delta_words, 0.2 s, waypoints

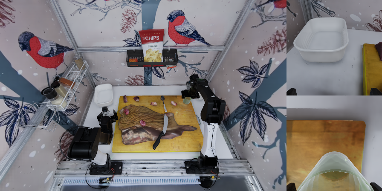R 380 787 636, 0 97 23, 100 0 1, 85. L -281 770 482, -25 24 94, 97 3 25, 85. Camera 876, -1 76 65, 100 1 0

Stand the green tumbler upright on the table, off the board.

R down 6 away 3 tipaway 1 L right 0
